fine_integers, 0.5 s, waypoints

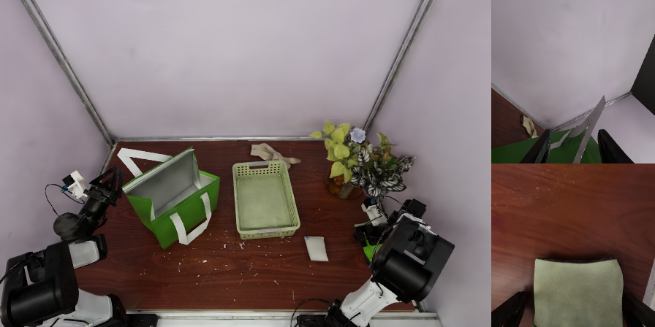R 287 -484 15, 38 7 -92, 23 -97 2, 92. L 358 330 269, 88 -38 29, -38 -18 91, 46. Camera -107 -59 885, 63 1 -77, 1 -100 -1
28708,-48407,1504,-30293,-3540,-6174,9172,35819,32976,26922,12584,5663,12615,4588

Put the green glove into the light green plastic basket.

28579,-48230,1456,-30219,-3565,-6095,4213,35819,32976,26922,12584,5663,12615,4672
